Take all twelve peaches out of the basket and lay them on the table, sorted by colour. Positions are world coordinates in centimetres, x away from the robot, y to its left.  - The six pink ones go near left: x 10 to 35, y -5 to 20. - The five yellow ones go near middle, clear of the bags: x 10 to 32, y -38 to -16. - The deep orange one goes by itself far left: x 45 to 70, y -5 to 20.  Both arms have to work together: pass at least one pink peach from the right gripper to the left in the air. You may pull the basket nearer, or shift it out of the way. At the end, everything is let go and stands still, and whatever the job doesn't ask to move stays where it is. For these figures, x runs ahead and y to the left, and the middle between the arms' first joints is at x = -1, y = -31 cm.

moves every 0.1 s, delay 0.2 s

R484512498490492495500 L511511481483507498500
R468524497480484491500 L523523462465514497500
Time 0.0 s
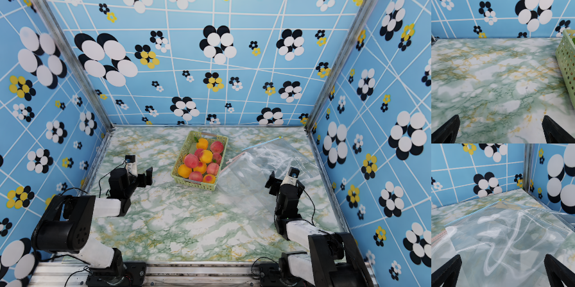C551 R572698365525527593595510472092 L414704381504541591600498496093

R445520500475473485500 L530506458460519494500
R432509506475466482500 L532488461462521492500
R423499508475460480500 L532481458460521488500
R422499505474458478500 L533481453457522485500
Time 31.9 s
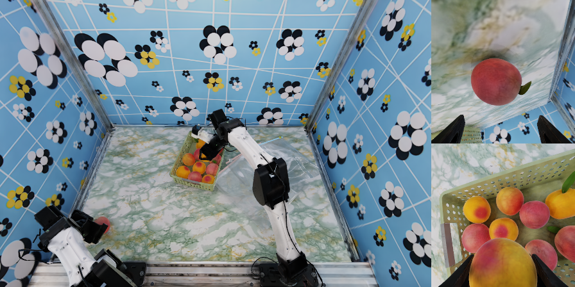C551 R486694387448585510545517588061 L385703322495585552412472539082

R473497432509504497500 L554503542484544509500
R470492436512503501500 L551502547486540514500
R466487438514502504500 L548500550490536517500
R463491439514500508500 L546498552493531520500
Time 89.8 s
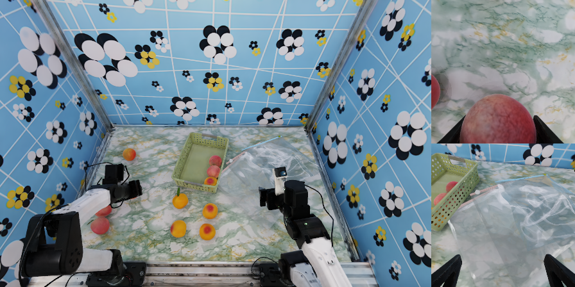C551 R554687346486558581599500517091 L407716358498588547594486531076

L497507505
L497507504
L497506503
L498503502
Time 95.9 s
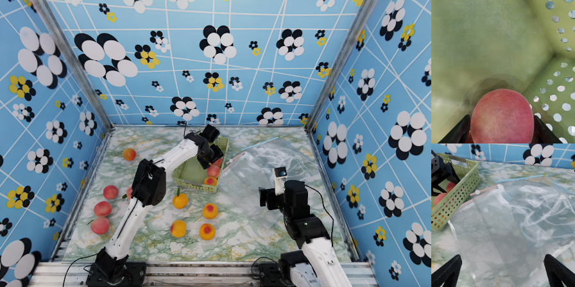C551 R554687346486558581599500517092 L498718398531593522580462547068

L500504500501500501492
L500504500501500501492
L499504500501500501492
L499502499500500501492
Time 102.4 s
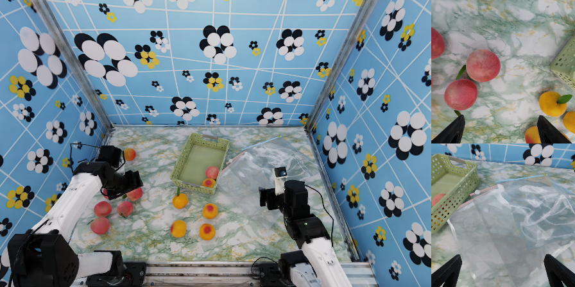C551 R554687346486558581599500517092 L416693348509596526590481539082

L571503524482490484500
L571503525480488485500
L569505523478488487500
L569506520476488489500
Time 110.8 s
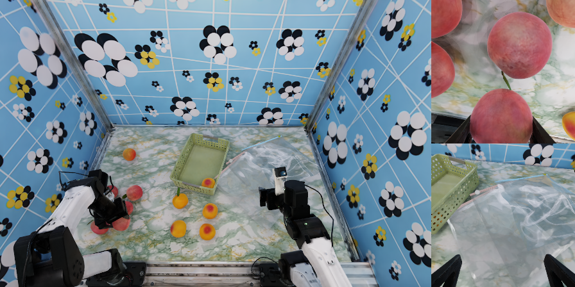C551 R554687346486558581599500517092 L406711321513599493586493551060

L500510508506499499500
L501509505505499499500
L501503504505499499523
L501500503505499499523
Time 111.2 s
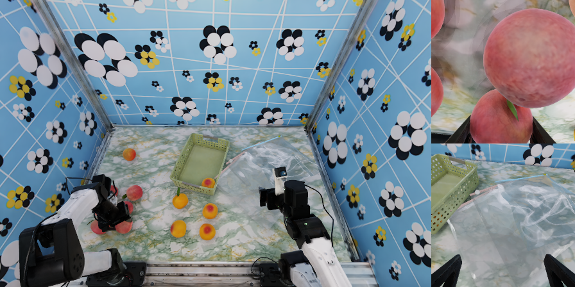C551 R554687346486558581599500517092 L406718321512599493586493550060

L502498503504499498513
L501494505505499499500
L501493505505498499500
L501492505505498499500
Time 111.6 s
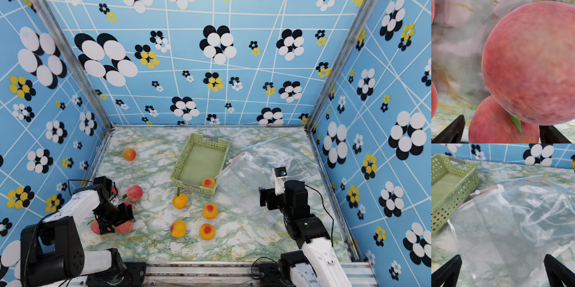C551 R554687346486558581599500517092 L406720321512599493587493549082

L501493505505498499500
L501494504504498499500
L501496502502499499500
L502498501
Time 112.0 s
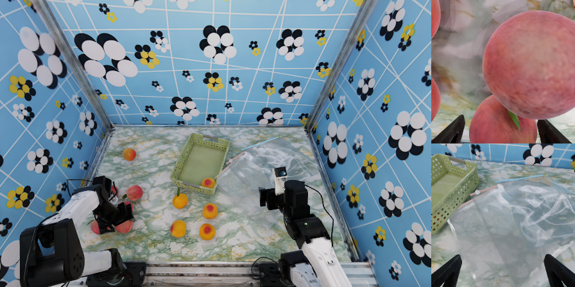C551 R554687346486558581599500517092 L406719322512599496587492549082

L502499500
hold
hold
L503481487495499497500
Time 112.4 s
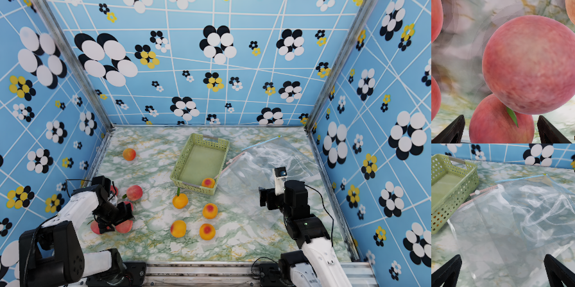C551 R554687346486558581599500517092 L406719322512599497586491550082

L505463474489499495500
L505440492497503495500
L505428512505508495500
L529441531508526493500
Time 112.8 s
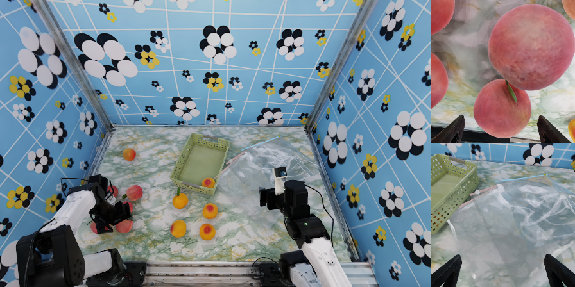C551 R554687346486558581599500517092 L406712320514599495585490552082

L553460539506541492500
L574485538500550490500
L578497538498549489500
L575501540499543488500
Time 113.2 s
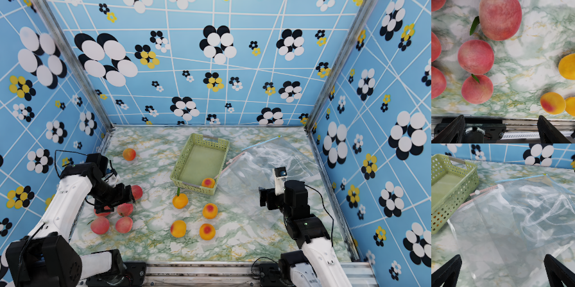C551 R554687346486558581599500517092 L412693331517598503593482532082

L574500542500540488500
L574500542500536488500
L573500540499533488500
L572502538498530488500
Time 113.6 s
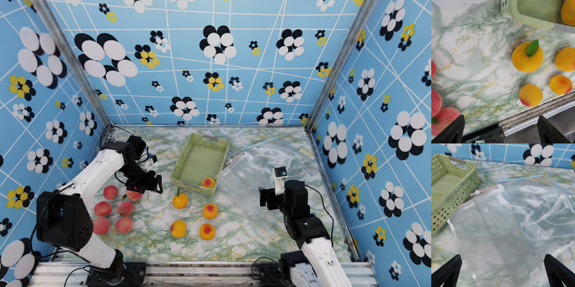C551 R554687346486558581599500517092 L439693347527596489594471482082

L571503537497528489500
L572509541500524490500
L574514544503522490500
L559523527501517493500
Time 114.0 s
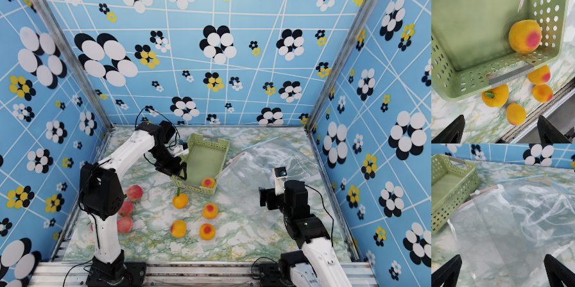C551 R554687346486558581599500517092 L463692364533593483581462454082

L544530510498514496500
L521525494495509499500
L511515493496506499500
L506508495498504499500
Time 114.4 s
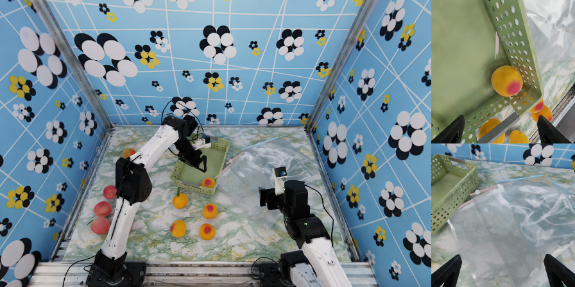C551 R554687346486558581599500517092 L481698375537591481569459440082

L505506496498503499500
L505506497498503499500
L504506498498502499500
L504507498
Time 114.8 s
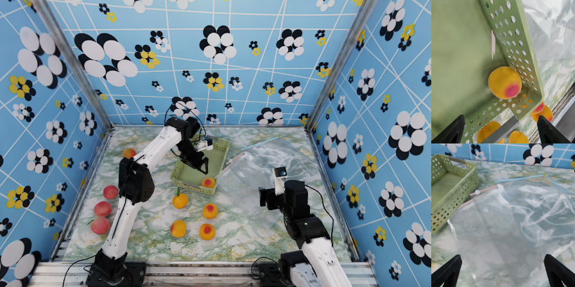C551 R554687346486558581599500517092 L482699374536591479568459440082

L503508498
L502506499
L502505499
L501503499
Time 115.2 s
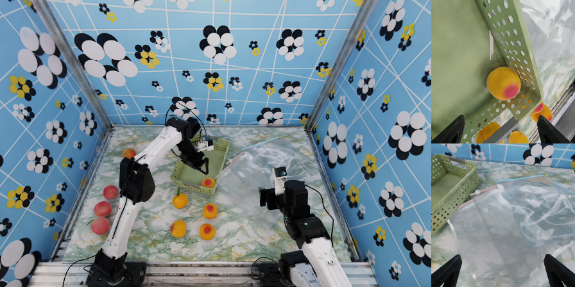C551 R554687346486558581599500517092 L482700374537590477567457439082

hold
hold
hold
hold
hold
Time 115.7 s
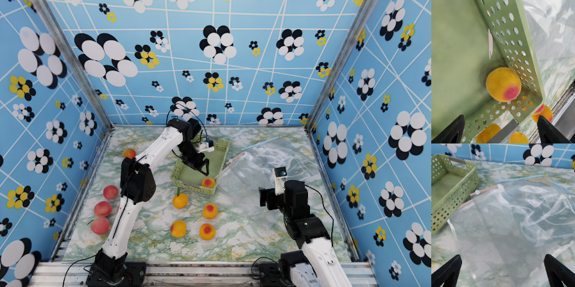C551 R554687346486558581599500517092 L483701373536590476567457439082

L500498501
L500497501
L500497501
L507509501500498497500
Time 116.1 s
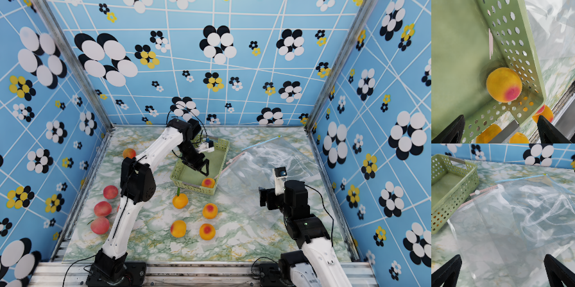C551 R554687346486558581599500517092 L483702373536590476567457439082

L514521502499496494500
L516530496497497495500
L518526494499498495500
L518519494501500496500
L517516494501501497500
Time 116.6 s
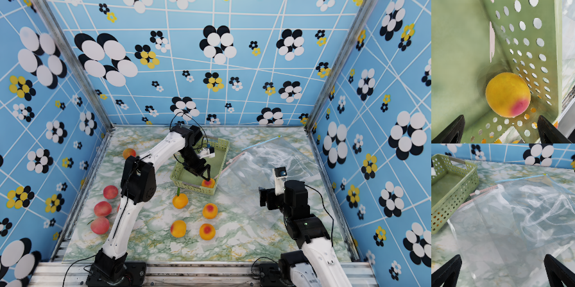C551 R554687346486558581599500517092 L484710371537588472567453443082

L514509496502501498500
L510509496501500499500
L505507497500499500495
L502503499500499500495
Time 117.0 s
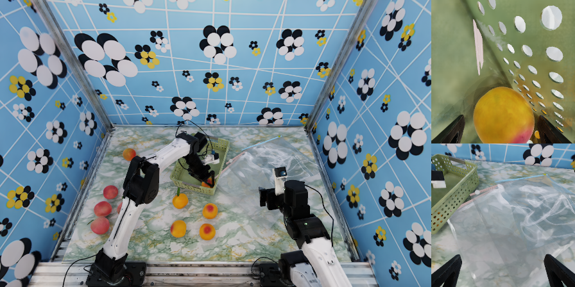C551 R554687346486558581599500517092 L489718367539587470564451441082

L502499501500498500492
L501499501500498500492
L500499500499498500492
L500499500499499500492
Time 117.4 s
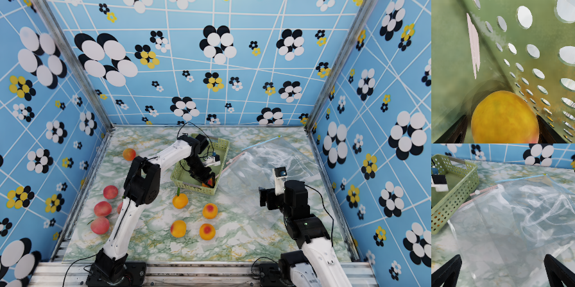C551 R554687346486558581599500517092 L490719367539587470564451441073

L500499500500499500492
L499499500500499501492
L499499501500499501492
L499498500500500500492
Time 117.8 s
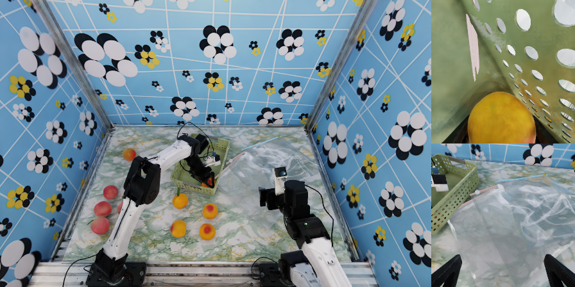C551 R554687346486558581599500517092 L490719367539587470564451441063

L499499501500500500492
L499499500500500500495
L499499500500500500495
L499499500500500500506
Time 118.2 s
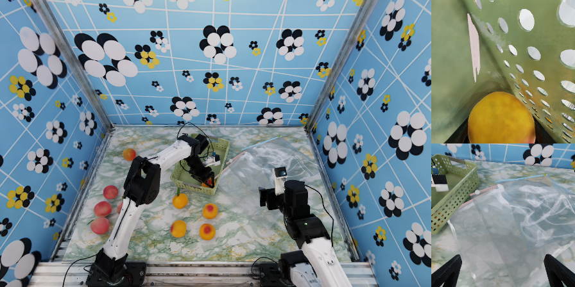C551 R554687346486558581599500517092 L490719367539587470565451442061

hold
L490483495497499505500
L481466490494497509500
L486440508506495507500
L493421526518494503500
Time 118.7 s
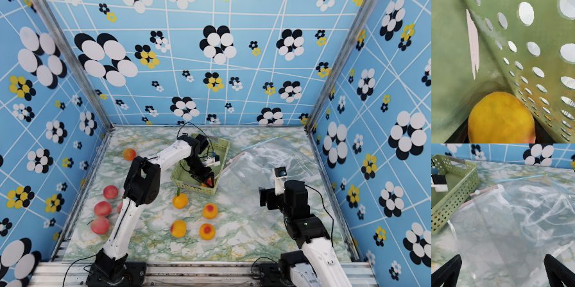C551 R554687346486558581599500517092 L490718366538587468566451443061

L489422510525495502500
L481430486526495504500
L474460454523497506500
L481483446525499505500
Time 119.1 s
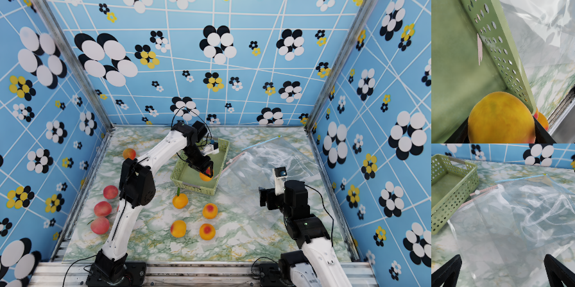C551 R554687346486558581599500517092 L487699368536592482570461440061

L487515446524502503500
L490534453523502502500
L494548474519501501500
L497553489515499500500
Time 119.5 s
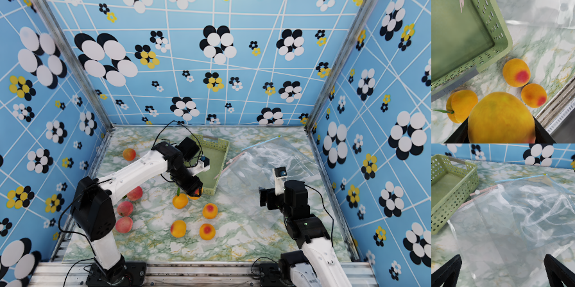C551 R554687346486558581599500517092 L477695342528596495570476432061

L504545506512498499500
L505536512510498498500
L507524515509498498500
L506523511506499499500
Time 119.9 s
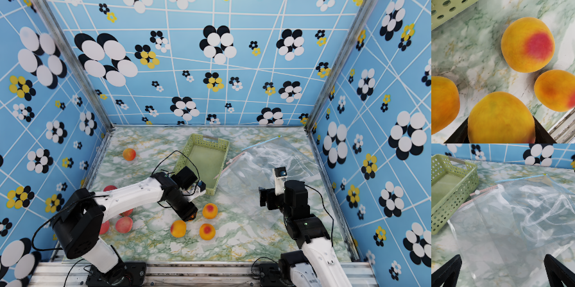C551 R554687346486558581599500517092 L472712331523597501569485429061

L504518508504499500522
L503512507503499501522
L504507508503499500513
L503506507503499501500
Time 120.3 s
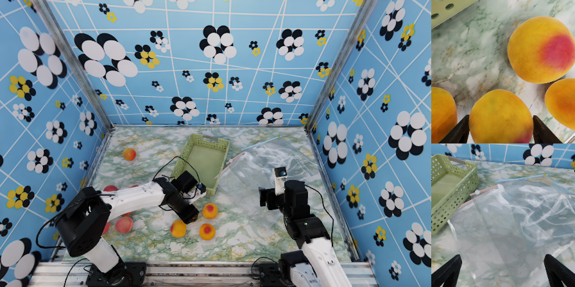C551 R554687346486558581599500517092 L472718332524597504569486429069

L503506506
L502506506
L502505505
L501502504
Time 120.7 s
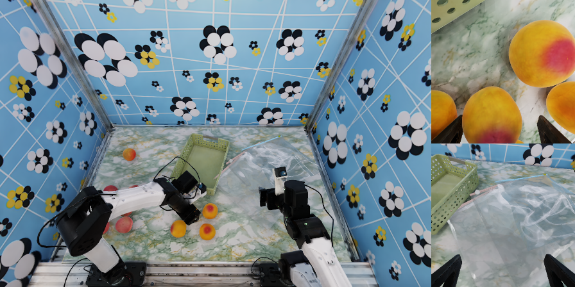C551 R554687346486558581599500517092 L473718333524597505569487429082

L501500502
hold
hold
L490485492496499503500
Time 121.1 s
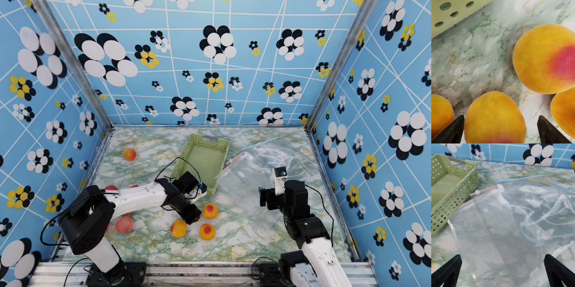C551 R554687346486558581599500517092 L473719334523597507570489430082

L480469485493499506500
L484448489495499504500
L493431496499499500500
L500433503502499497500
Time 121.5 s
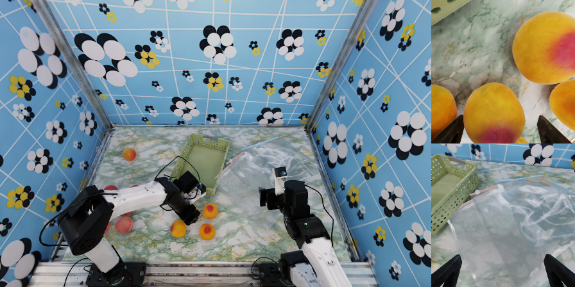C551 R554687346486558581599500517092 L471716332519598504571489430082

L501444504502499497500
L496468498
L492484495
L491491494
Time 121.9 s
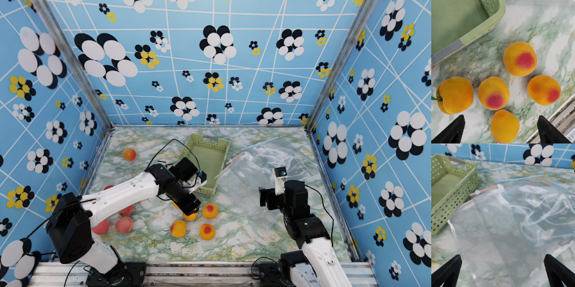C551 R554687346486558581599500517092 L474698335524597508570489430082

L493492496
L495491498
L496491499
L497491499
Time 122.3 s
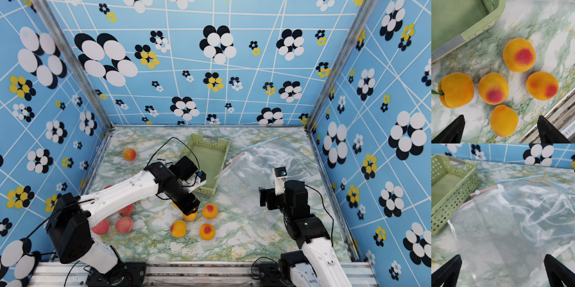C551 R554687346486558581599500517092 L473697334522597506570489430082

L499492500
L501494500
L502498500
hold
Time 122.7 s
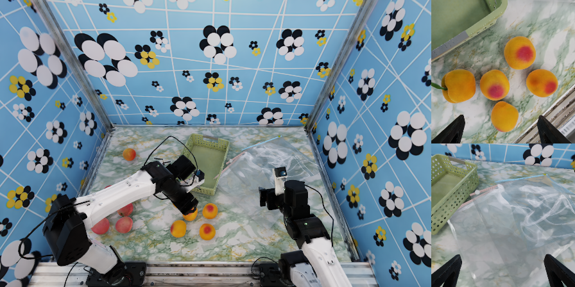C551 R554687346486558581599500517092 L472695334522597507571489430082

hold
hold
hold
hold
hold
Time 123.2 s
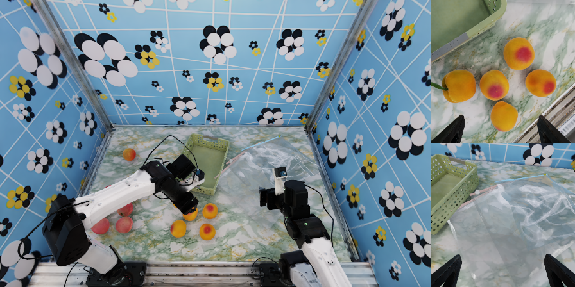C551 R554687346486558581599500517092 L472694334523597507571489430082

hold
hold
hold
hold
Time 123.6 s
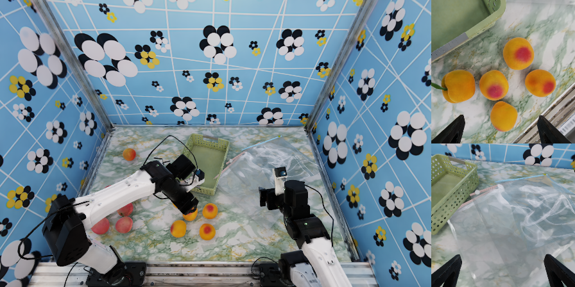C551 R554687346486558581599500517092 L472694334523597507571488430082

hold
hold
hold
hold
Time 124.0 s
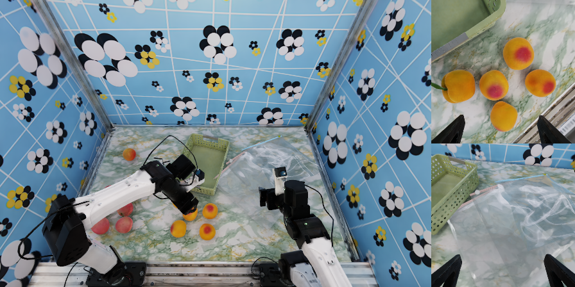C551 R554687346486558581599500517092 L472694334523597507571488430082

done
